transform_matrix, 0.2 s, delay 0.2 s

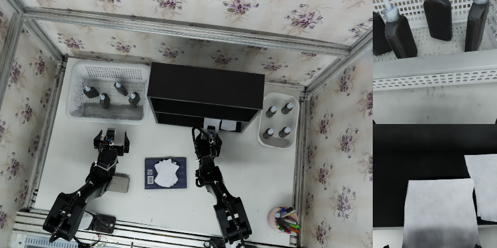R 455 -116 48, 84 4 -54, 6 -100 1, 65. L 375 285 78, 89 18 -41, 14 -98 -13, 95. Camera 157 -62 1481, 22 4 -97, 20 -98 1
right matrix: 0.544 0.057 0.837 0.455 0.038 -0.998 0.044 -0.116 0.839 0.008 -0.545 0.048; gripper: 0.065
left matrix: 0.427 0.142 0.893 0.375 -0.059 -0.981 0.184 0.285 0.903 -0.131 -0.410 0.078; gripper: 0.095

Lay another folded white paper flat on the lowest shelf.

right matrix: 0.529 0.082 0.845 0.466 0.042 -0.997 0.070 -0.111 0.848 -0.002 -0.531 0.054; gripper: 0.064
left matrix: 0.426 0.142 0.893 0.375 -0.059 -0.981 0.184 0.285 0.903 -0.131 -0.410 0.078
